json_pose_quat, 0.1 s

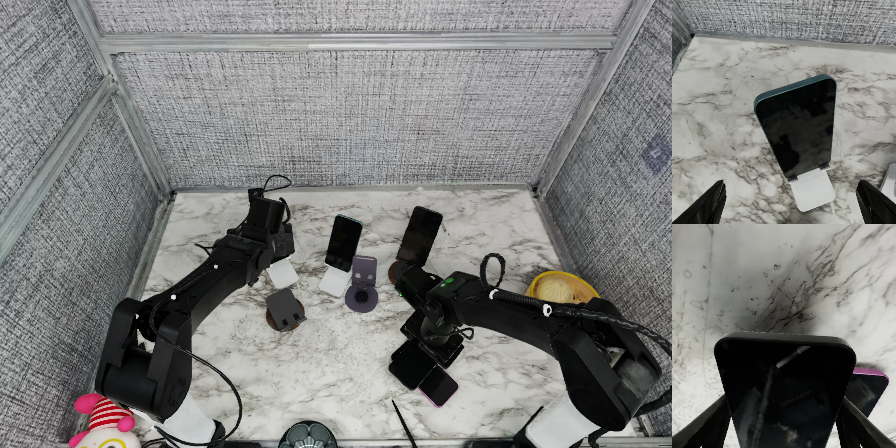R 213 -140 51, 4 0 -100, -71 -71 -3, 72. L 434 228 169, 72 16 -67, 17 -98 -5, 90. Camera -140 57 896, 64 0 -77, -1 -100 -1
{"right": {"position": [0.213, -0.140, 0.051], "rotation": [0.009, -0.923, 0.383, -0.018], "gripper": 0.072}, "left": {"position": [0.434, 0.228, 0.169], "rotation": [0.058, -0.912, -0.066, -0.401], "gripper": 0.090}}

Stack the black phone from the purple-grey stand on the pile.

{"right": {"position": [0.198, -0.151, 0.043], "rotation": [-0.002, -0.919, 0.394, -0.004], "gripper": 0.056}, "left": {"rotation": [0.057, -0.912, -0.065, -0.400], "gripper": 0.091}}
